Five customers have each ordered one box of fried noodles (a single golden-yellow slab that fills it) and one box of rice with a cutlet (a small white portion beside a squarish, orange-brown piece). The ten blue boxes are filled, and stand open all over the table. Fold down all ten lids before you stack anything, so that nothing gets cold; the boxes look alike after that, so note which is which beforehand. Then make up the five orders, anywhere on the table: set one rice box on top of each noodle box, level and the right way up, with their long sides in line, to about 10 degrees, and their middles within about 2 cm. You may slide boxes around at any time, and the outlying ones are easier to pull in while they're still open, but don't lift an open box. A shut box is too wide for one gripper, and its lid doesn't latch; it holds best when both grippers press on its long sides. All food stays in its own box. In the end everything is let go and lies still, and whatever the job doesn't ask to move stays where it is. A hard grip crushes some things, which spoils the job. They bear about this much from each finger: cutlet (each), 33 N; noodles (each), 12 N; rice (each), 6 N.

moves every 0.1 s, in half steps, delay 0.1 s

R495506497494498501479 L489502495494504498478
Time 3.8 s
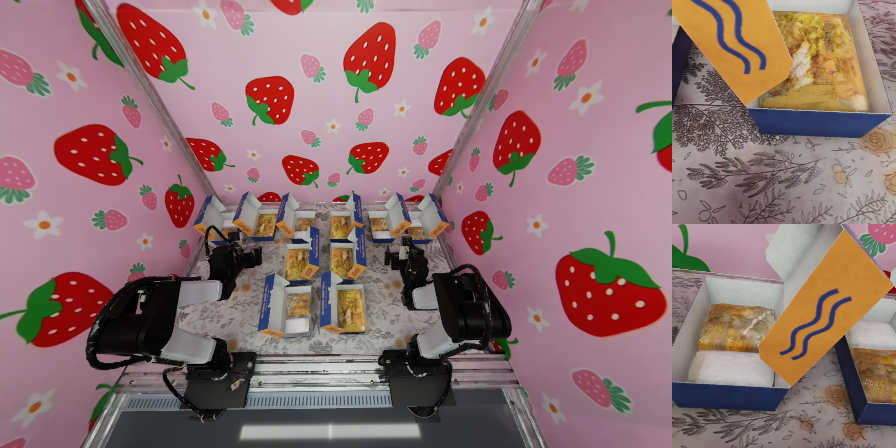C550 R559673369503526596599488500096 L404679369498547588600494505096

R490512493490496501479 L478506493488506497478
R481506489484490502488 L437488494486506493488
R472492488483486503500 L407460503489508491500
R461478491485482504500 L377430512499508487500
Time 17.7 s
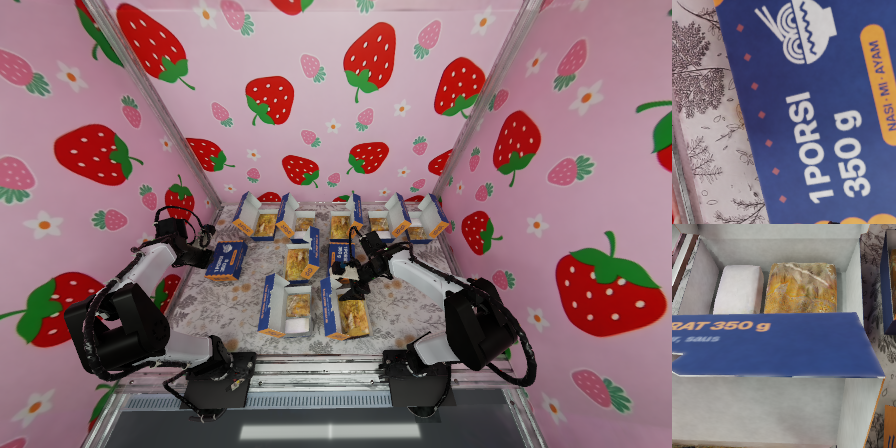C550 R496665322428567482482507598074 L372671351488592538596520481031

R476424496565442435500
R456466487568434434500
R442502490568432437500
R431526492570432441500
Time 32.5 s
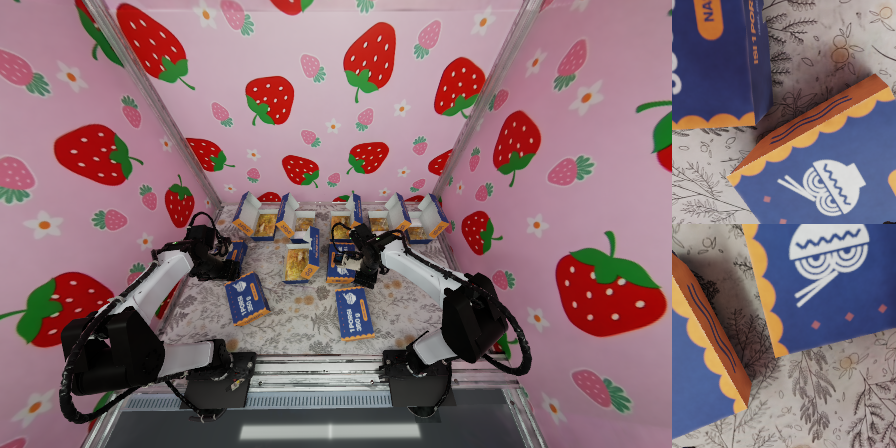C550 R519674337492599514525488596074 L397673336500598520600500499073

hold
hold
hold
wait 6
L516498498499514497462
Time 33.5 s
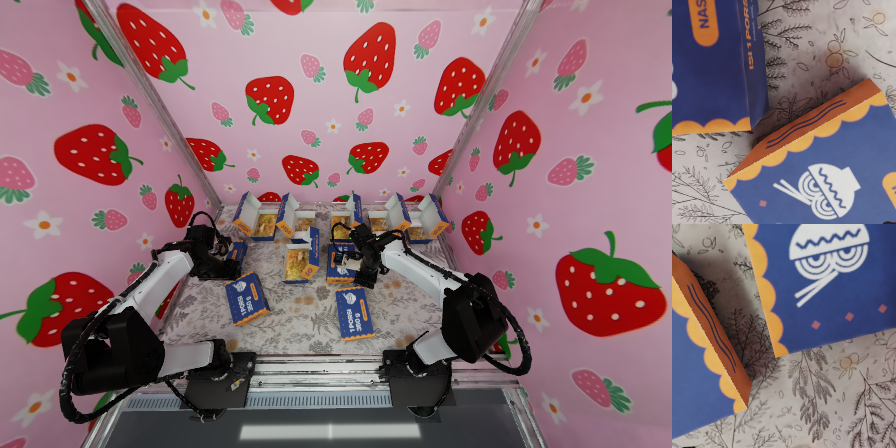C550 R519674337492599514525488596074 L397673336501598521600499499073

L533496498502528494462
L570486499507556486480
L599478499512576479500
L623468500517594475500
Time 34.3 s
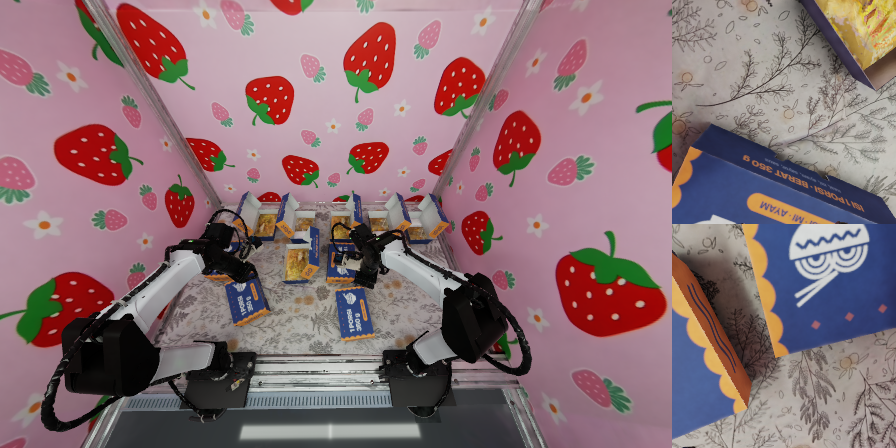C550 R519674337492599514525488596074 L422669336529594520579489439037

L639454511535604466500
L641460512535600466500
L639462511536594464500
L623474514531576468500
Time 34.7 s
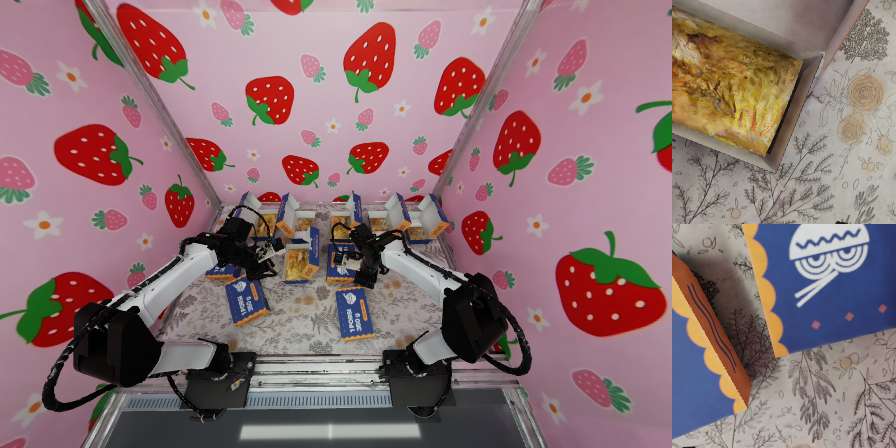C550 R519674337492599514525488596074 L443664337550586512537491408037

L609484517527560470500
L584506518519536479500
L568522517513518484500
L558532517508508488500
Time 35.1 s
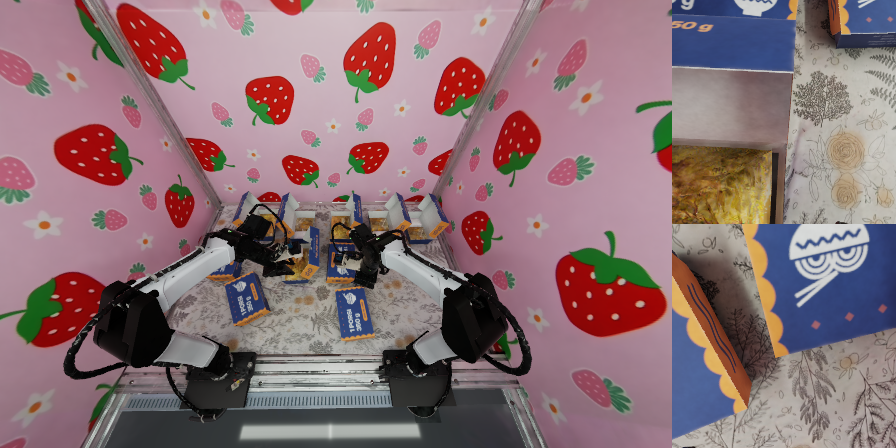C550 R519674337492599514525488596074 L458663338561579505509499400037

L554546512502504489500
L550556507497502493500
L548560503496500495500
L536550500
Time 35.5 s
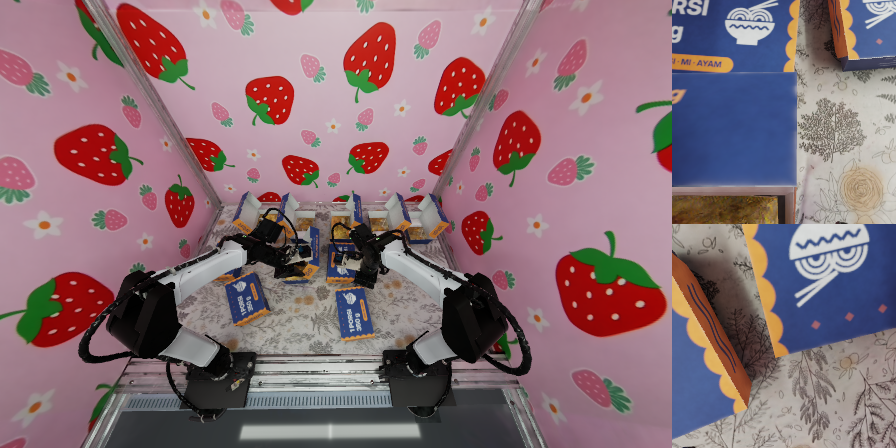C550 R519674337492599514525488596074 L466670339563577504505501400037

L526540498497500498500
L512526501
L507518504
L501516503
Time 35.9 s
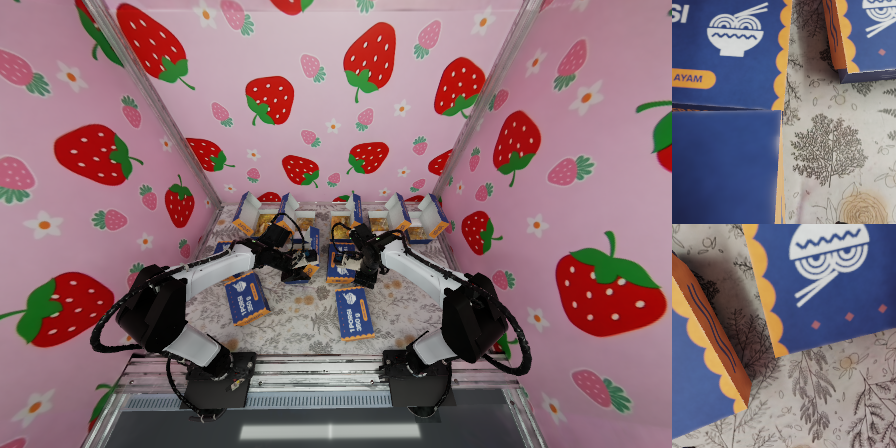C550 R519674337492599514525488596074 L470674339564576503505500400037

L500518500
L500518500
L498518499
L499516497
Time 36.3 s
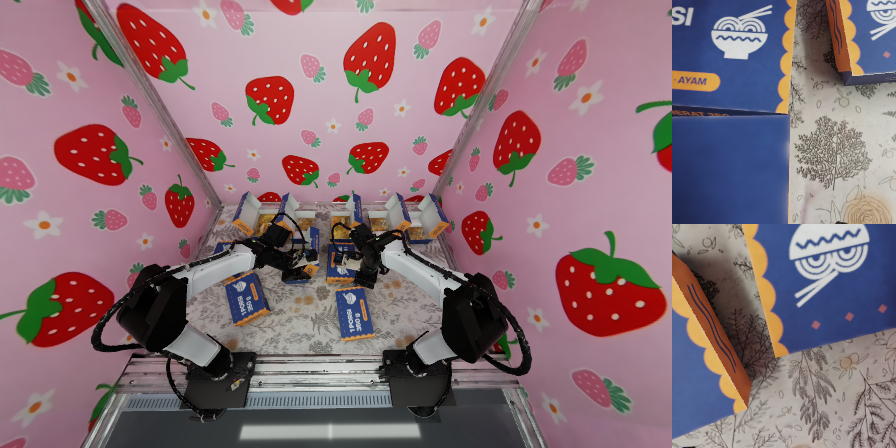C550 R519674337492599514525488596074 L470674339565576504505501400037

L499510497
hold
hold
hold
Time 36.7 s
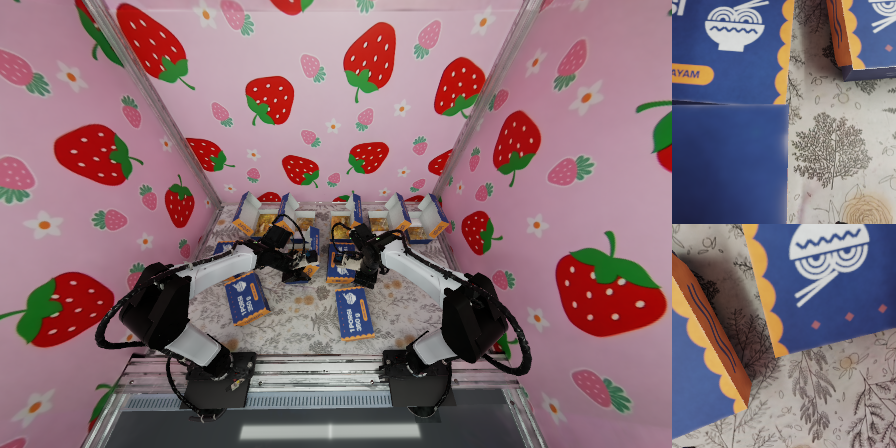C550 R519674337492599514525488596074 L470676339564577503505499400037

hold
hold
L498500499499500502464
L498500499499500502464
L498500499499500502485
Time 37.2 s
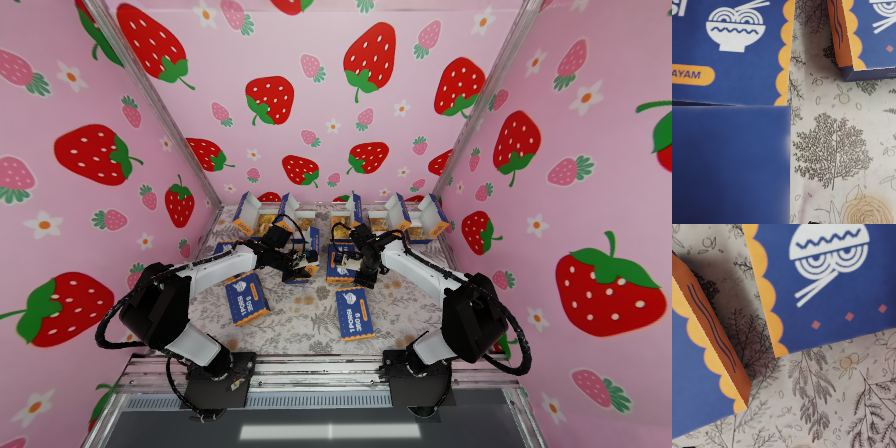C550 R519674337492599514525488596074 L470676339564577503505500400009

L497500498
L498500492
L499500487
L504500469
L508500448497502501499
L514500418496506502499
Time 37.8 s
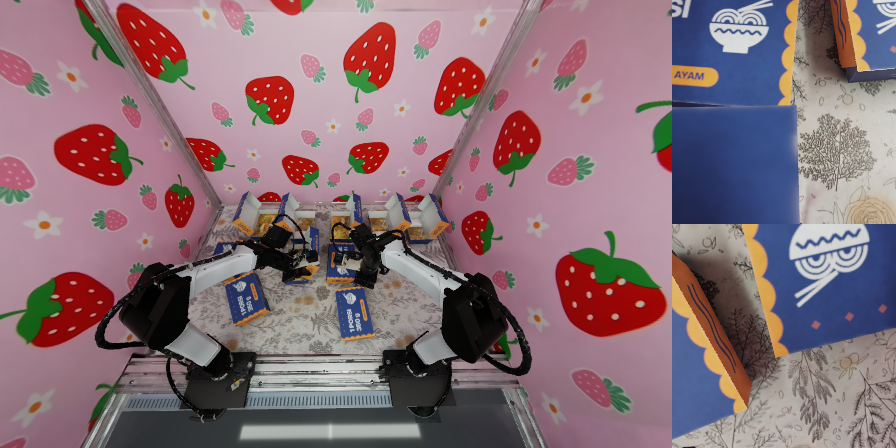C550 R519674337492599514525488596074 L470676339564577505506501400002

L520500391494512501499
L521500370493514500499
L519500364493514500499
L512500366494512501499
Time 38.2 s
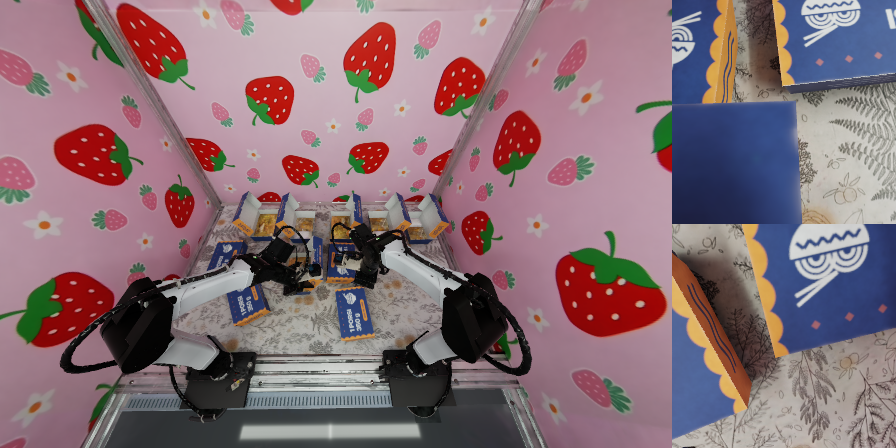C550 R519674337492599514525488596074 L474676324564577502502501400002

L510500372496510502499
L506500379496508502499
L506498382497508501499
L503498387498508499499
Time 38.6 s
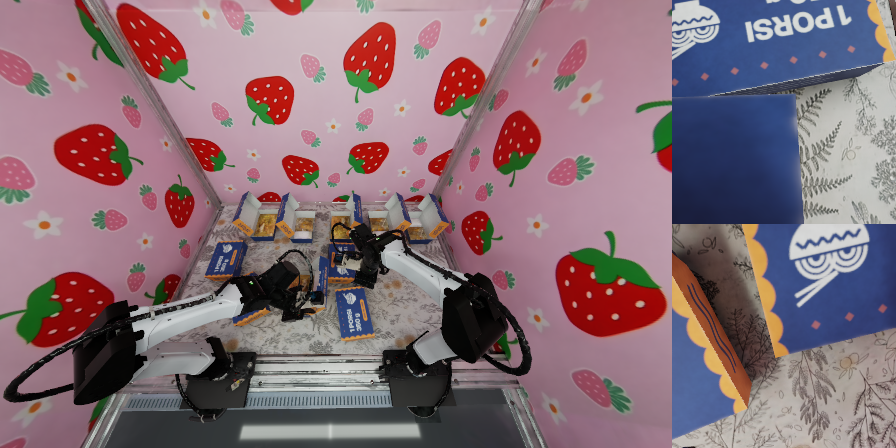C550 R519674337492599514525488596074 L476676303563577495493499400002

L503498391498508499499
L501498407498508499499
L502496422498506499499
L499496447499504497499
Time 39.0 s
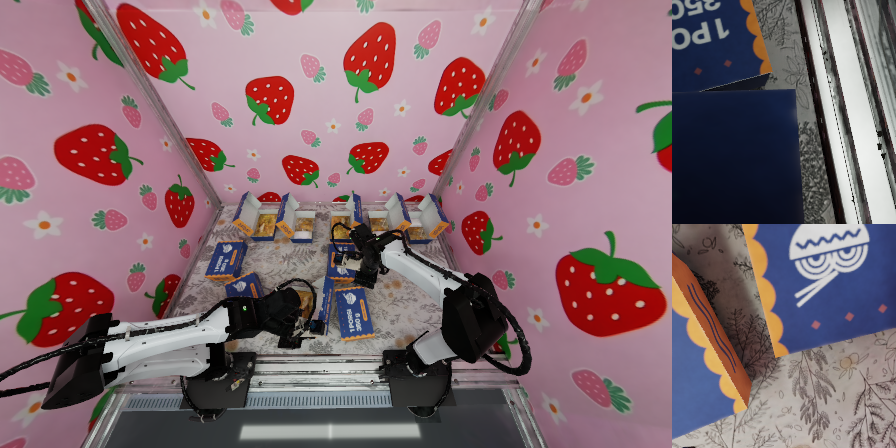C550 R519674337492599514525488596074 L477677286562578490485499401002

L499494461499504497499
L500494478
L499494487
L499494490
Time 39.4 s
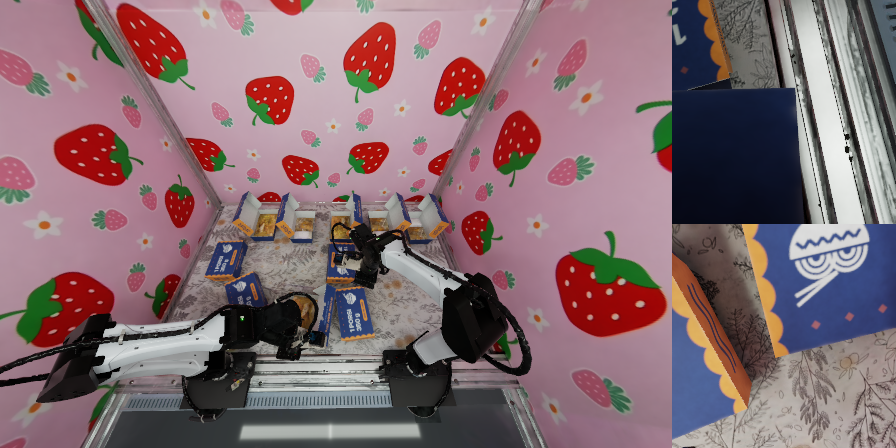C550 R519674337492599514525488596074 L477677281561578489484499401002

L499494490
L499494490
L499494490
L500494493
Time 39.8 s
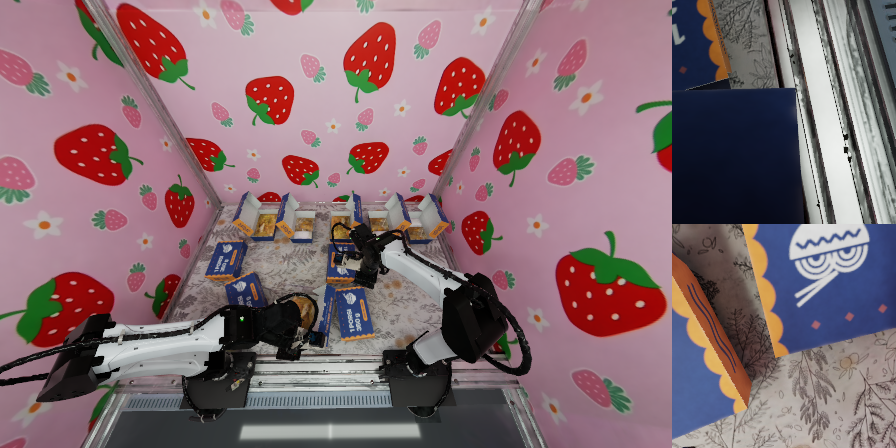C550 R519674337492599514525488596074 L477677280561578489484499401002

L499494494
L501494496
L502494497
L504494498
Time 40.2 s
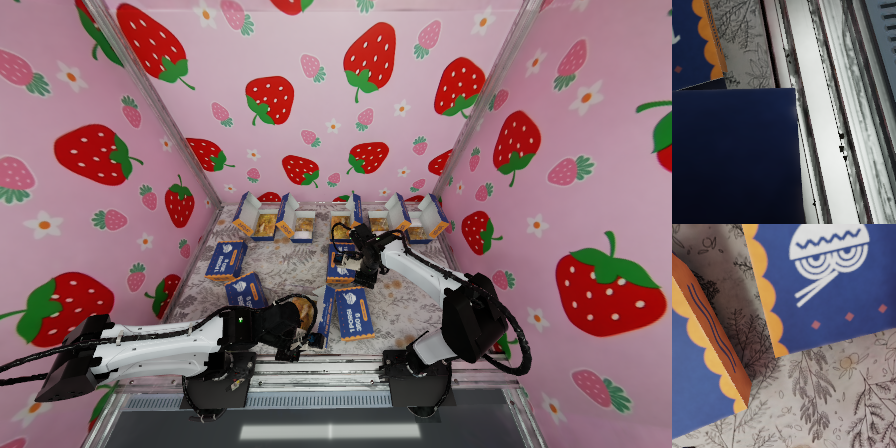C550 R519674337492599514525488596074 L477677280562578489484499401002

L503494499
L503494499
L503494499
L503494499
L503494499
L503494499
L503494499
L504494501
L504494501
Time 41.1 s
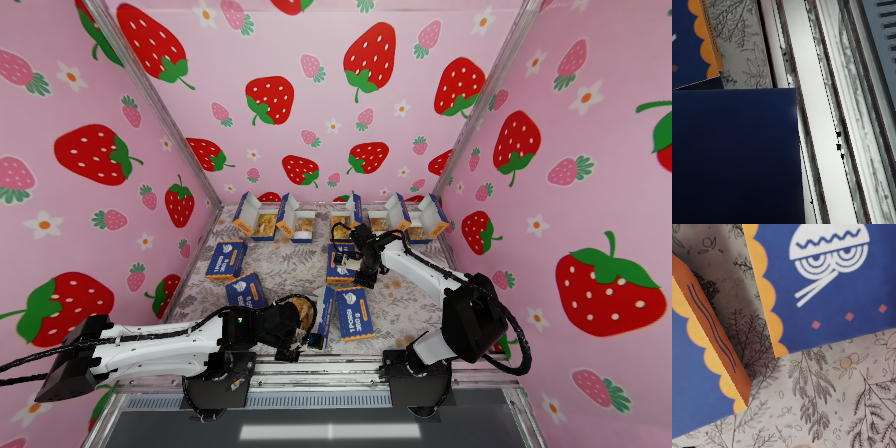C550 R519674337492599514525488596074 L477677279561578489483499401002

L504494501
R491492503498500506462 L503496499499500497540
R484486506498500511462 L501498498499500497540
R463466519498500521480 L487496501501500503540
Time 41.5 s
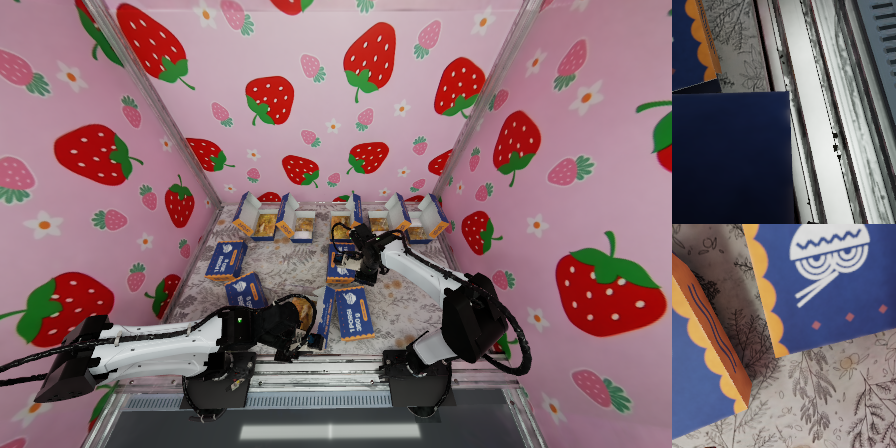C550 R519674337491599514525489596047 L477676279562577487482498402027

R448448535497500529500 L475502505501498510535
R435432548498500535500 L457486510497492519527
R431430550499500538500 L445468514497488527511
R430430545496498538500 L463430523496474536500
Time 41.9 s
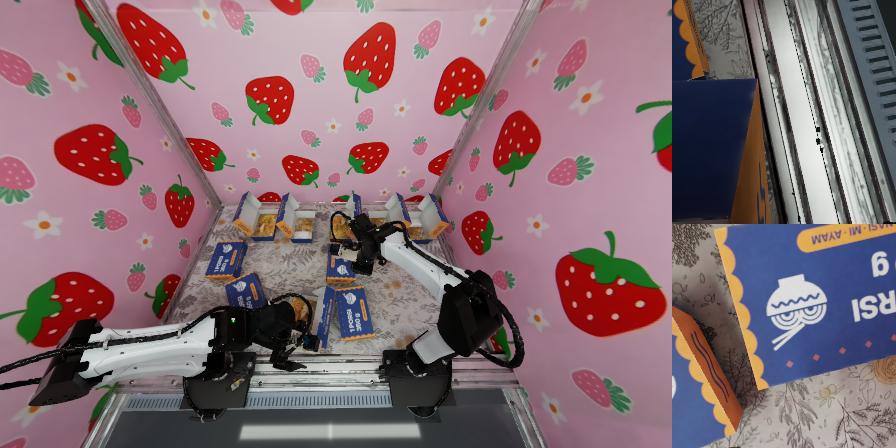C550 R512667343479597515526491596037 L474673277561578485481496402073

R430430545496498538500 L478408529493464546500
R427430548498496539500 L518414538496452557500
R426432550498494539500 L545436544498444568500
R424442553500492540500 L578482549501440570500
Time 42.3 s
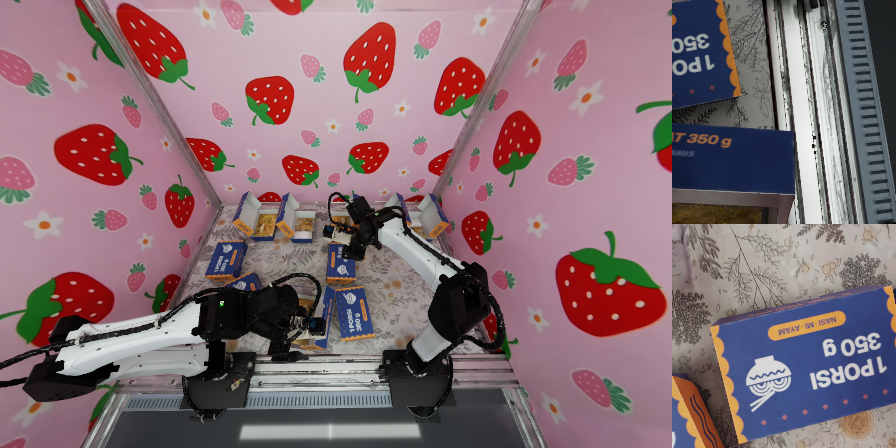C550 R501656351462591516526494596037 L479652280554583488494490401074

R418452558500492540500 L597510557508438568500
R413468562500490540500 L589548554513444557500
R409476569503488543500 L578570549516452544500
R406480572504486541500 L531592540517466533500
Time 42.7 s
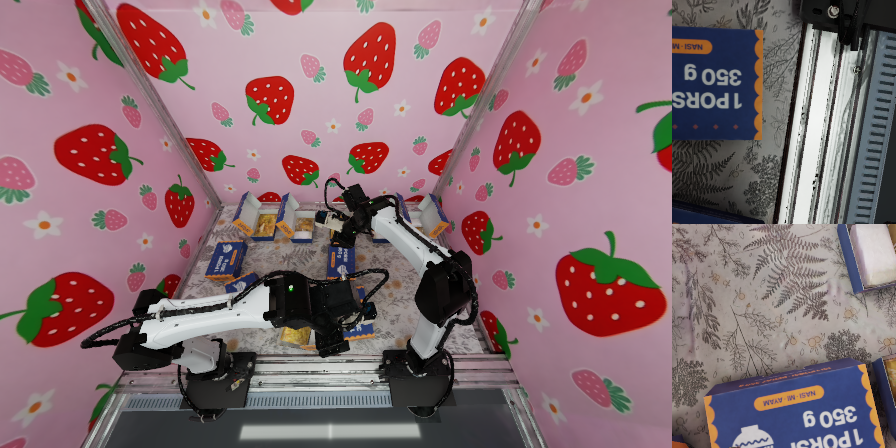C550 R490651360446583514523499597037 L500650284534594496519489402074

R405478574506486542500 L506600535516476523500
R405476578507484543500 L465584534515482517500
R405478574509482544500 L443568534513484516500
R409492572510482543500 L416536540512482511500
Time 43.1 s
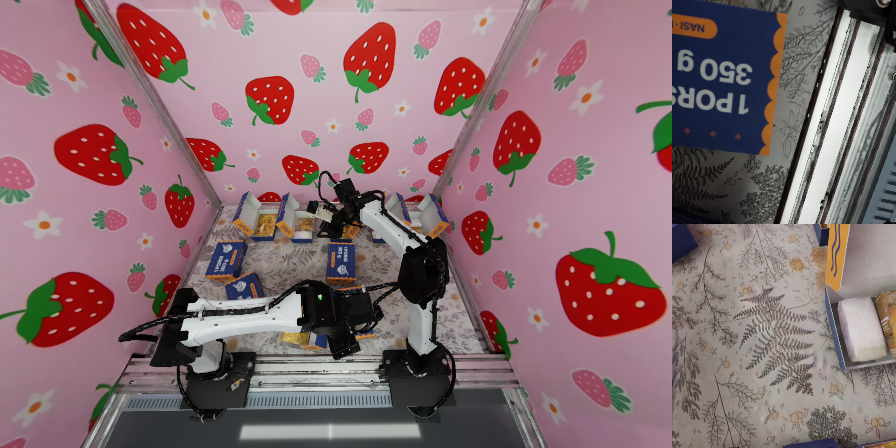C550 R477651371432573511517501599037 L501663285523597499528493404074

R412504567510480543500 L400504546514480504500
R419520561508480542500 L384506555514474500500
R422532559508480542500 L368530558512470508500
R429536553507482536500 L372564552510470514500
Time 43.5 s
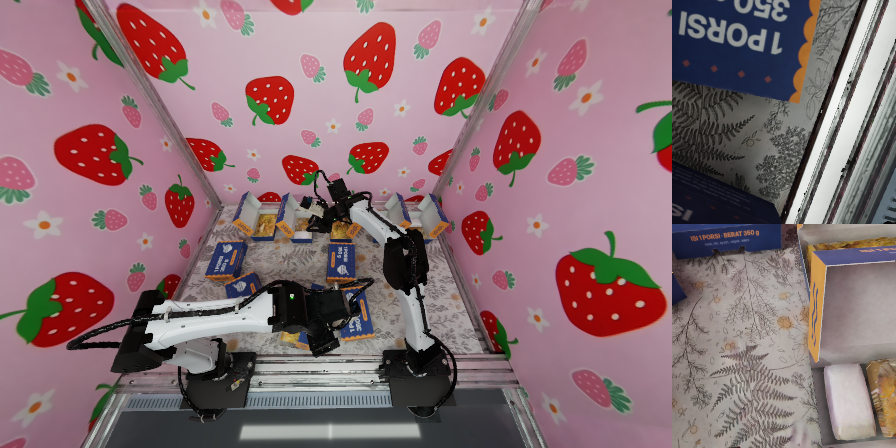C550 R466656380421560506508502600037 L486664288526597502535492407074

R434534549507484533500 L387578547510472514500
R441518538508488524500 L405554550512472511500
R447508525507492519500 L416526557513470506500
R454500515507496514500 L419480586518456498500
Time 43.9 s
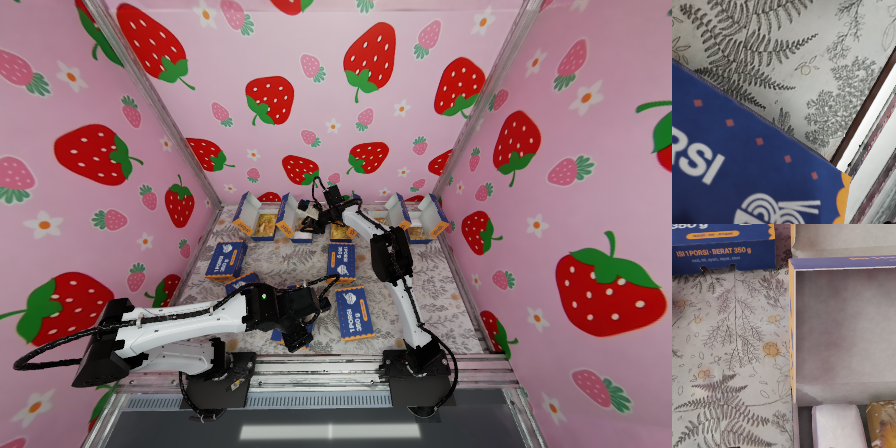C550 R458666387414552502503502600037 L468672292522597503547492412074

R451498508505496511500 L409456605520446492500
R450504503503496509500 L393446626521436494500
R450512503503496507500 L380448629517430499500
R453518502501498506500 L383448633519430501500
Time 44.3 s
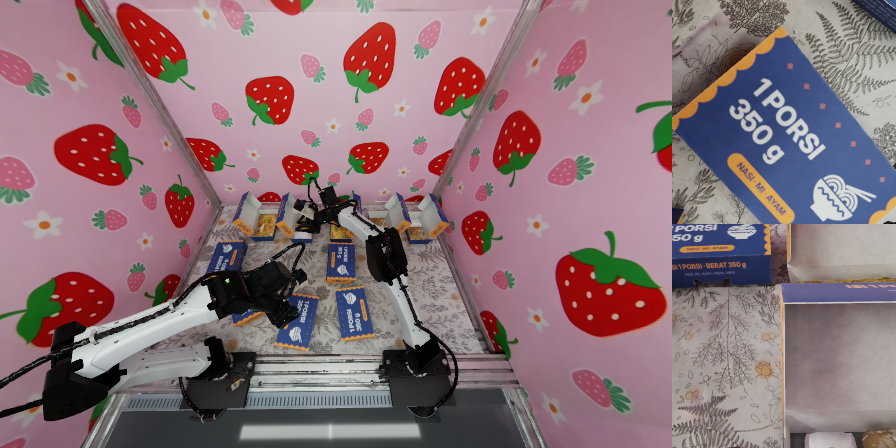C550 R453666388413549501502501600037 L457663308531593519570490430074

R454518508 L389436638526434498500
R453516510 L393426640536438493500
R452518511 L393420643545442489500
R452518511 L394418641554446490500
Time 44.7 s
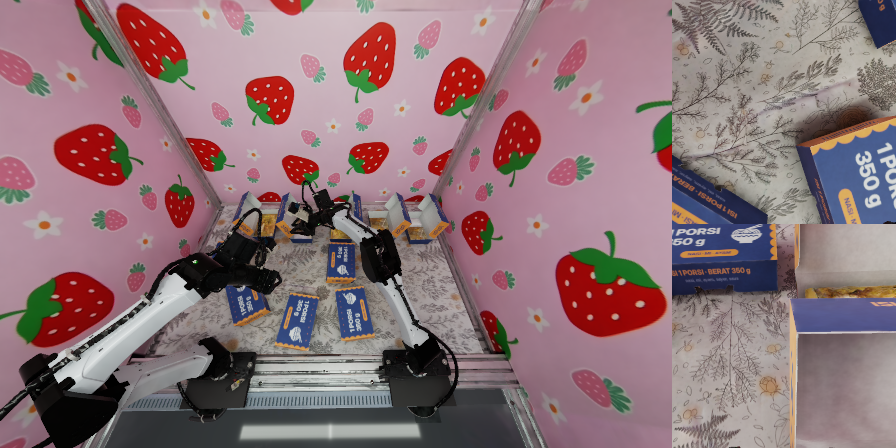C550 R447669387412548500501502600037 L440653329527588540591490460074

R453520510 L393416643558448493500
R460516510 L395418637554454498500
R468512508 L394422631547456502500
R479506510 L414440604533466505500
